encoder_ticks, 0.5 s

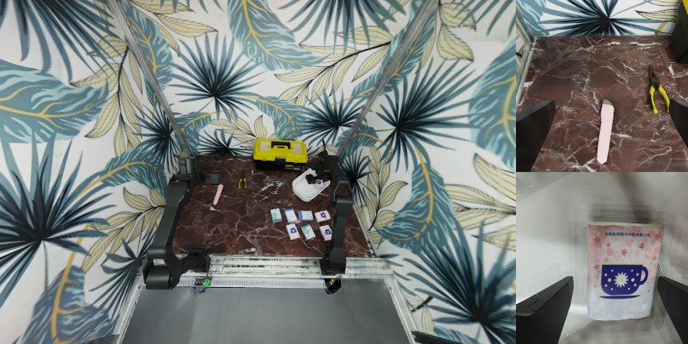R joints -5 139 122 -68 6 -17, 487 -365 38, 7 -11 -99, 20 -97 12, 65. L joints 0 70 74 -44 1 0, 354 302 285, 76 -2 -64, -1 -100 2, 86. Camera -95 40 891, 61 0 -79, 2 -100 1
1990,3630,3439,1269,2115,1857,65,2048,2844,2892,1546,2061,2043,86

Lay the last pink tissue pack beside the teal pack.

1989,3638,3419,1297,2115,1855,41,2048,2844,2892,1546,2061,2043,86
